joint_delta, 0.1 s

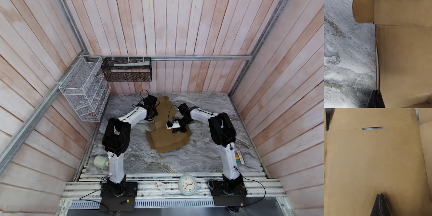R joints 26 130 93 -46 -34 -78, 362 -25 16, -15 56 -82, 96 28 1, 0. L joints -23 115 87 -32 -8 -39, 468 139 87, 51 -5 -86, 27 -94 21, 1. Camera -121 61 878, 64 0 -77, -1 -100 -1

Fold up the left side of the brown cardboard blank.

R501503492502525504500 L426545624305343432499
